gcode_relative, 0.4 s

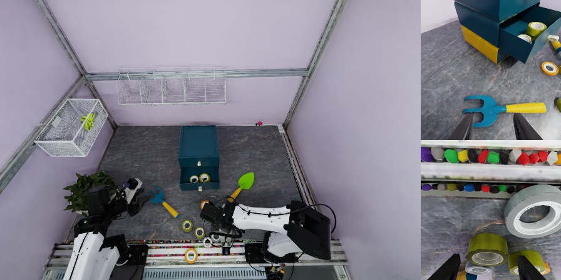R 120 -120 28, 24 0 -97, 1 100 0, 66. L 209 221 146, 64 -58 -50, -68 -74 0, 45. Camera -115 -65 899, 64 0 -77, -1 -100 -1

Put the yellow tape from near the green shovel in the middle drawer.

T1 G91 G1 X0.1 Y0.2 Z0.5 A0.3 B-0.2 C0.3 S66.5
T2 G91 G1 X0.0 Y0.0 Z0.0 A0.0 B0.0 C0.0 S45.7
